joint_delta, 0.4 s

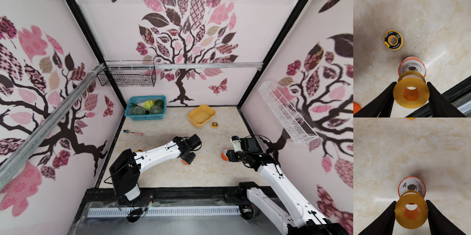R joints 2 50 33 -46 -1 -1, 212 -293 92, 45 3 -89, 6 -100 -1, 57. L joints -56 98 73 -51 -3 -17, 205 4 94, 19 -16 -97, -65 -76 0, 57. Camera -57 63 797, 64 0 -77, -1 -100 -1

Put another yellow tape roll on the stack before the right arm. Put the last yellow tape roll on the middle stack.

R499508503508497498490 L500505501503500502489
